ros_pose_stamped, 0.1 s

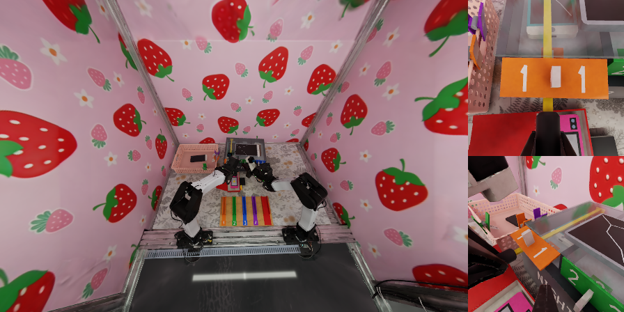R 409 7 147, 68 72 -16, 73 -69 0, 0. L 397 100 122, 68 -4 -73, -6 -100 -1, 20. Camera -119 87 893, 63 -2 -77, -3 -100 0
right_pose: {position: {x: 0.4086, y: 0.0072, z: 0.1472}, orientation: {x: -0.699, y: -0.301, z: -0.596, w: 0.258}}
right_gripper: {position: 0.0000}
left_pose: {position: {x: 0.3973, y: 0.1004, z: 0.1224}, orientation: {x: 0.929, y: -0.030, z: 0.368, w: 0.008}}
left_gripper: {position: 0.0198}

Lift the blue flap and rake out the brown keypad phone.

right_pose: {position: {x: 0.4099, y: 0.0056, z: 0.1470}, orientation: {x: -0.699, y: -0.299, z: -0.597, w: 0.255}}
left_pose: {position: {x: 0.3916, y: 0.0995, z: 0.1164}, orientation: {x: 0.935, y: -0.040, z: 0.351, w: 0.007}}
left_gripper: {position: 0.0000}
